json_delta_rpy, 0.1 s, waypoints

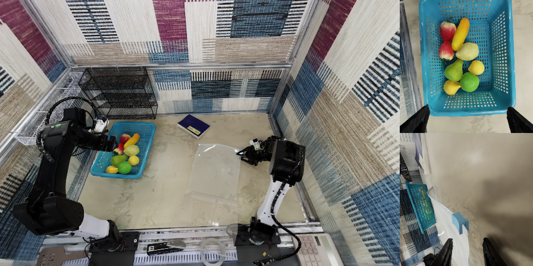R 387 -304 27, 34 77 -54, -25 -48 -84, 36. L 343 339 251, 40 -7 -91, -18 -98 0, 92. Camera -110 -75 883, 62 -1 -79, -4 -100 -2

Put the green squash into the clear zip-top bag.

{"right": {"position": {"x": -9.1, "y": -32.2, "z": 22.6}, "rotation": {"roll": 2.6, "pitch": -1.7, "yaw": -0.2}}, "left": {"position": {"x": -0.2, "y": 0.1, "z": 0.0}, "rotation": {"roll": 0.0, "pitch": 0.1, "yaw": 0.2}}}
